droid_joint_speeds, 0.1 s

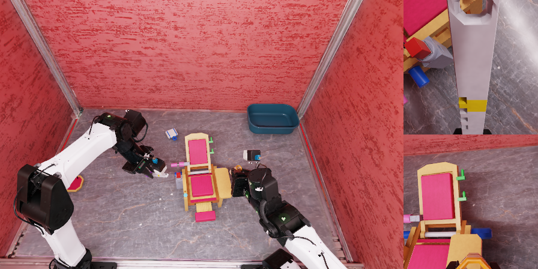R joints 31 44 36 -19 11 20, 269 -185 209, 85 27 -46, 19 -96 -20, 20. L joints -21 103 92 -78 28 97, 282 105 160, -16 -45 -88, -88 47 -8, 12. Camera -117 -55 872, 63 -1 -78, 1 -100 2

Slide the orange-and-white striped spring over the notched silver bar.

[0.20, -0.04, -0.06, 0.27, -0.07, -0.18, 0.90, 0.02, 0.00, -0.02, 0.01, 0.02, 0.01, 1.00]
